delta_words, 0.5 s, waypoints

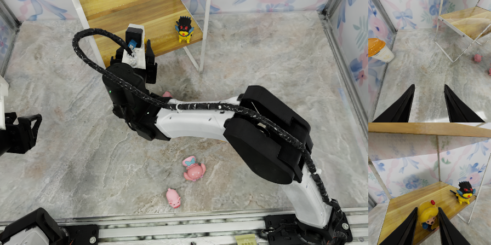R -110 485 455, 6 1 100, 99 15 -6, 36. L -363 527 275, 8 57 81, 100 0 -10, 59. Camera 701, 0 89 45, 100 0 0

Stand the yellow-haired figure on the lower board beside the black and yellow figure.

R left 20 down 8 away 28 tipaway 1 ccw 1 tipleft 1 close 4 L right 0 open 1
